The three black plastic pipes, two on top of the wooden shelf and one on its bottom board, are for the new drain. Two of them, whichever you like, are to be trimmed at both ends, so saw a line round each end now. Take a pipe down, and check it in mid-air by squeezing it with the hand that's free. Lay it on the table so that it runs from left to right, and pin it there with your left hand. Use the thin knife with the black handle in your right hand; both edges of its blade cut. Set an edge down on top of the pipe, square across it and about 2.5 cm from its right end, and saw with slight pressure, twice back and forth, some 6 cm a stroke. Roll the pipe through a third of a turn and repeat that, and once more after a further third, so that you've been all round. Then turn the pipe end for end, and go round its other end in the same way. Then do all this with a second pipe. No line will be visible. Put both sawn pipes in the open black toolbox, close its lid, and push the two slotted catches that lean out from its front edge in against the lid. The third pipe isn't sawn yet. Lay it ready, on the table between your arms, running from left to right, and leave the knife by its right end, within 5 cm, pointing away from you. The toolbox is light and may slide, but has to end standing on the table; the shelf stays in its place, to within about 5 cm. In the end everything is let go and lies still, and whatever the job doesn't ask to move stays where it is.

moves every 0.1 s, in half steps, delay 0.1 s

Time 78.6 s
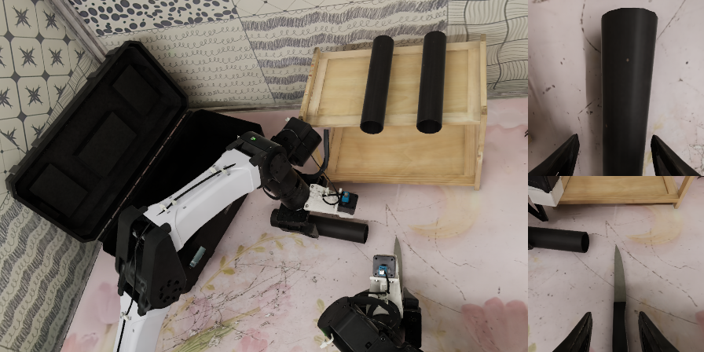C552 R495699321509563577599505484046 L464708366520598495469501405067

R520508486494504491500 L492524483488502500500
R514502489497504495500 L492522483488502500500
R513500491499504494500 L492520483490502500500
R511500494 L493520485490500502500
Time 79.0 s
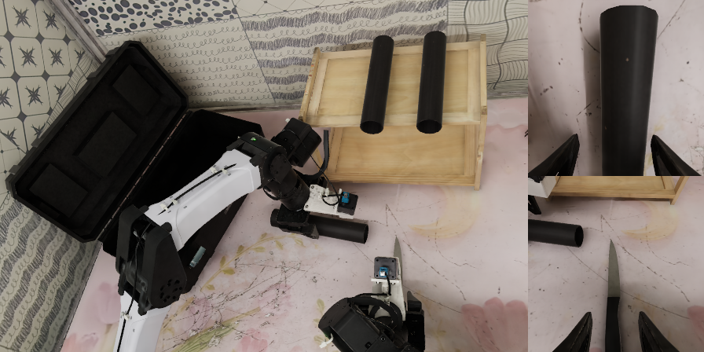C552 R496700320512565575599501484046 L463709366520598494469500405067

R507496496 L494516489492500502500
R504496497 L498508492
L499500494
L497498496
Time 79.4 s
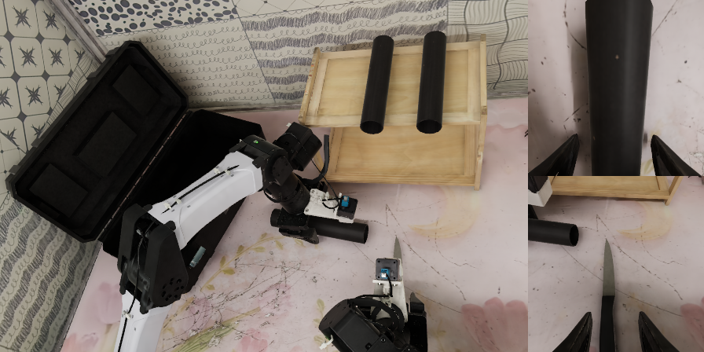C552 R498700319514565575599499483046 L463712364520598490468497405067

L498496498
L498496498
L498496500
L500496500
L500496502
L500496500
L500496502
L500496502
L500496502
L500496502
L500496502
L500496502
L500496502
L500496502
L500496502502500500460
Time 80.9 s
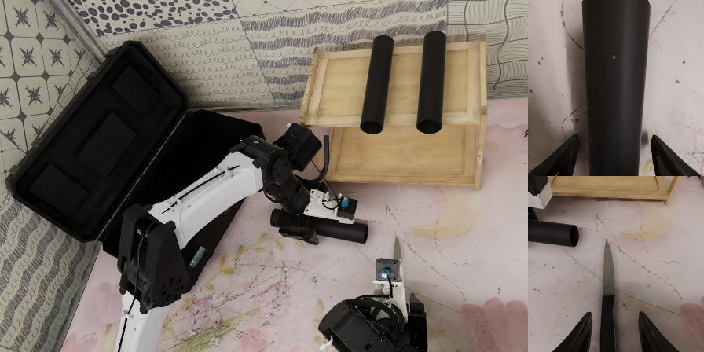C552 R498700319514564575598499483046 L463712364520597490468496405067

L500496502502500500460
L500496502502500500460
L500496502502500500463
L500496502502500500463
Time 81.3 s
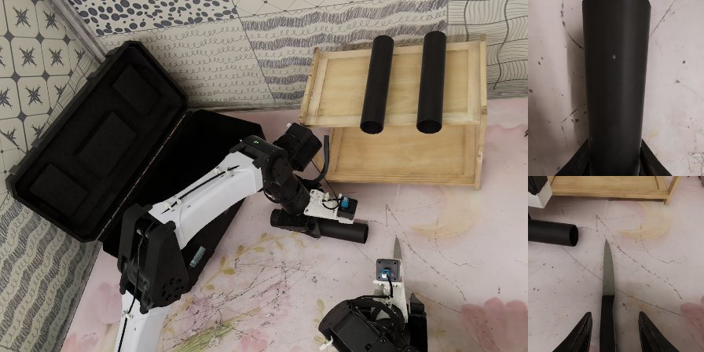C552 R498700319514564575598499483046 L463712364520597490468496405038

L500496500502500500463
L494476491
L488456480
L477426476502490500490
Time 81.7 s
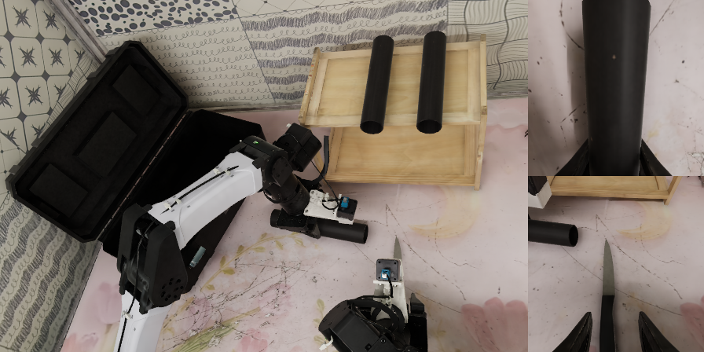C552 R498700319514564575598499483046 L462712364520597489468496405037

L471400477506482499490
R500490502500500502514 L462380491510462498490
R500478502500500502514 L452374504510446498490
R498440502500500502508 L437388521508428500490
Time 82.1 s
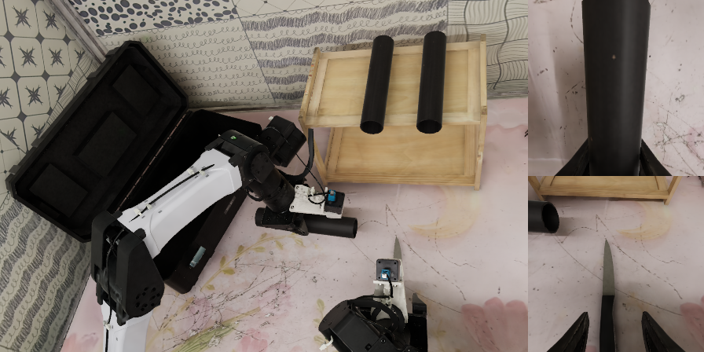C552 R498700319514564575598499483056 L458697361521597494477499403037

R498402502 L425404532504416501490
R497364505 L412430540496408503490
R502350500 L409446543491404504490
R509362496493502493500 L407458554490406502490
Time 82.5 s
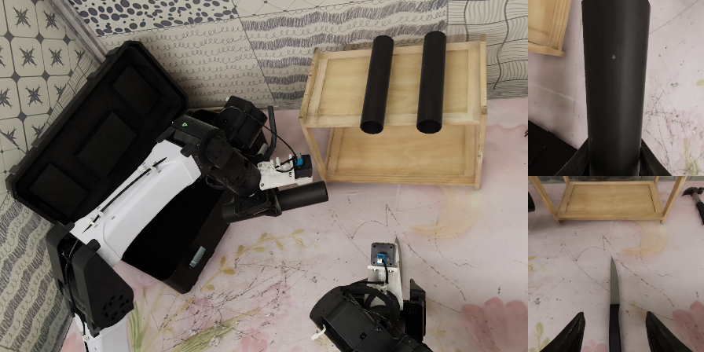C552 R496683321511562578598504483060 L446683365522598504516500401037

R514374497488502490500 L406460560492410502490
R518398527487502488500 L401470567494424501490
R520418557487502488500 L396482572496434501490
R521446592485500489500 L391504577495446503490
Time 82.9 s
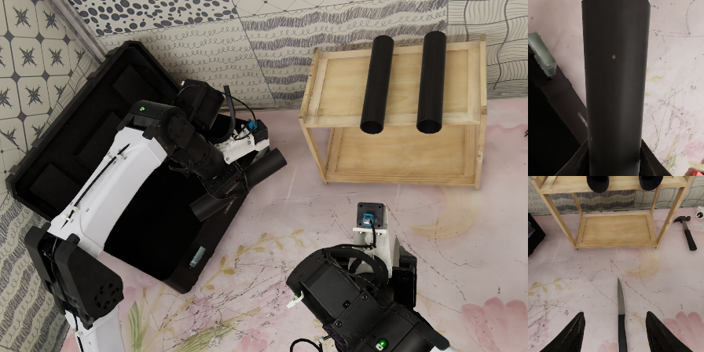C552 R495660325512560579598506481060 L430676375520598509556497417037

R513458614486496491500 L387526578493452506490
R503456626489492494500 L385536578491458506490
R498452631491490498500 L385534578491460506490
R496454631494488499500 L394522583498464502490
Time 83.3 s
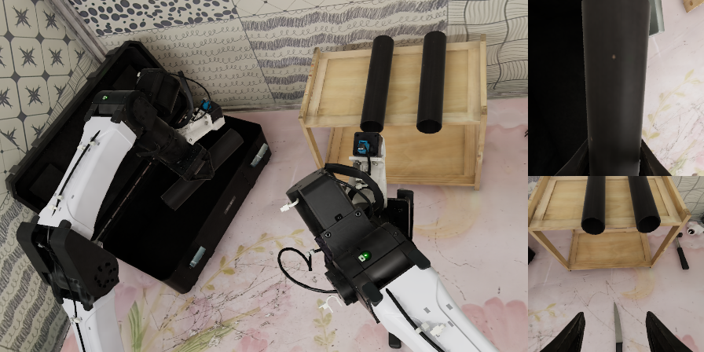C552 R498652345517563576597501477060 L410677387516598512576495435037

R498460629494490499500 L401518583504466501490
R498480623493492497500 L424538577512476500490
R499498616493492497500 L445558579516482501490
R501516596491494498500 L469590557513490502490
